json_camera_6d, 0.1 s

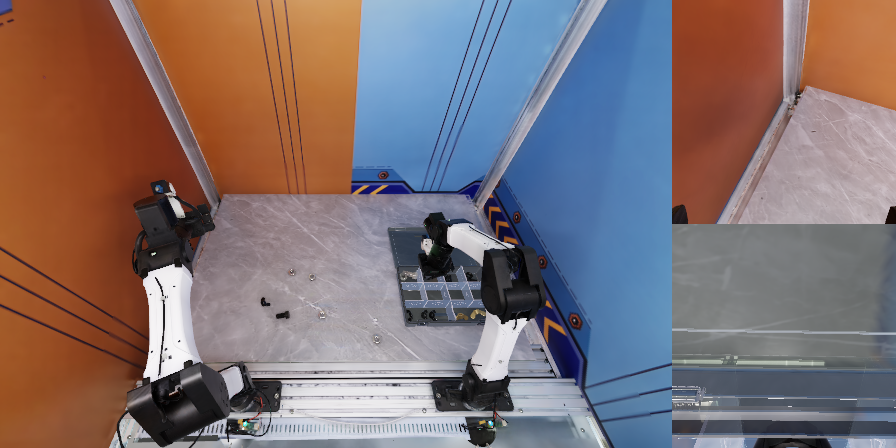R 319 177 942, 0 66 75, 100 -3 2, 23. L -400 -20 721, -35 -36 87, 92 -29 25, 95. Camera 875, 0 -65 -76
{"right": {"position": [0.319, 0.177, 0.942], "rotation": [-0.033, -0.753, 0.657, 0.999, -0.027, 0.019], "gripper": 0.023}, "left": {"position": [-0.400, -0.020, 0.721], "rotation": [-0.160, -0.887, -0.434, 0.925, -0.288, 0.248], "gripper": 0.095}}

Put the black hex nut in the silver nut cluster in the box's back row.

{"right": {"position": [0.321, 0.186, 0.948], "rotation": [-0.038, -0.754, 0.656, 0.999, -0.026, 0.028], "gripper": 0.000}, "left": {"position": [-0.400, -0.021, 0.720], "rotation": [-0.160, -0.887, -0.433, 0.925, -0.288, 0.249], "gripper": 0.095}}
